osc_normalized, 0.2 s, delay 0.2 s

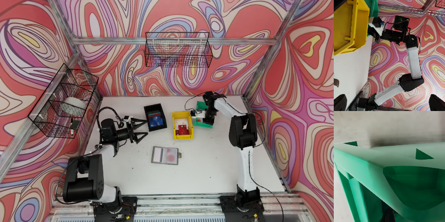R 464 -207 34, 9 3 -100, 96 -28 8, 0. L 322 170 193, 37 -93 -9, 14 -4 99, 90. Camera -130 61 878, 64 -1 -77, -1 -100 0

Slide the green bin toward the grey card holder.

[-0.074, -0.061, 0.004, 0.007, 0.008, 0.054, 1.00, 0.000, 0.000, 0.004, -0.004, -0.006, 0.000, -1.00]
